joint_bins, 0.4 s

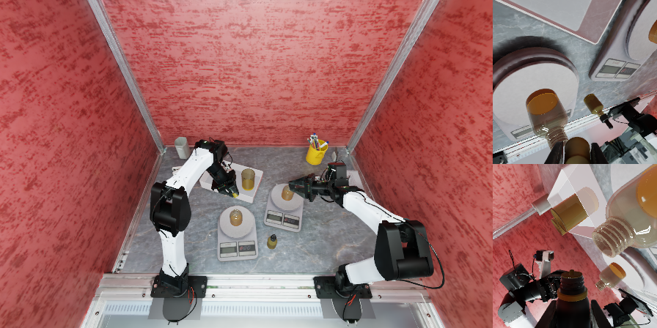R joints 5 84 50 -8 -56 83, 341 -137 175, 35 85 -39, -58 -13 -80, 24. L joints -18 113 105 -86 33 -23, 312 105 162, -23 -49 -84, 15 -87 47, 20. Camera -129 55 872, 65 0 -76, 0 -100 0

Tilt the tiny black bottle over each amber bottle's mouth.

126 128 116 146 123 74 28 128 128 128 128 128 128 21
